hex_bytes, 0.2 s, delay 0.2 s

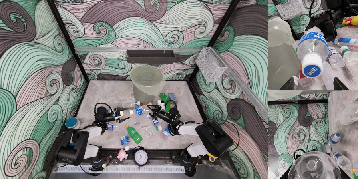R 103 705 413, -87 2 50, 1 100 -2, 58. L -47 712 374, 96 7 27, 22 38 -90, 59. Camera 890, 0 76 65, 100 0 0

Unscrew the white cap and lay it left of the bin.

8107EB7FA80B7F77F9CD68068048007FE80080B5D2
